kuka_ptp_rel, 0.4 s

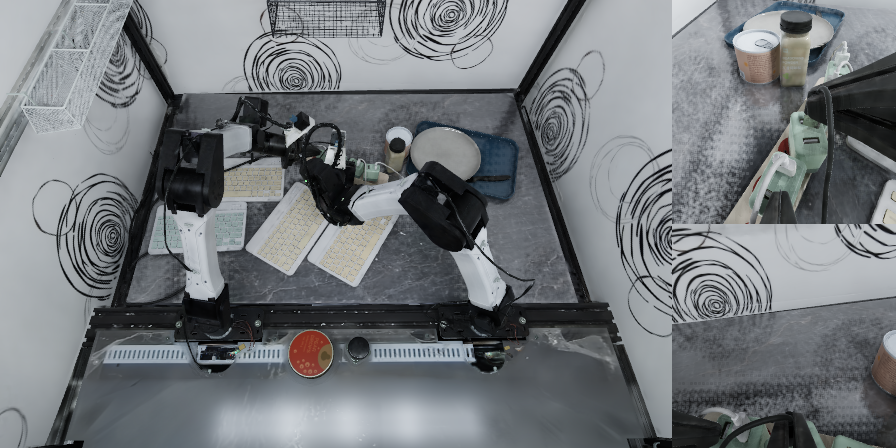R joints 52 125 74 26 58 27, 419 25 114, 97 -13 -23, -15 -99 -7, 6. L joints -12 124 83 -15 64 55, 442 86 88, 11 -90 -42, -99 -12 1, 0. Camera -168 28 854, 45 0 -89, -1 -100 -1

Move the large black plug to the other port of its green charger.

R: PTP_REL {A1 -0.84, A2 -0.76, A3 -5.07, A4 2.40, A5 -8.46, A6 -5.54}
R: GRIP(0.0)
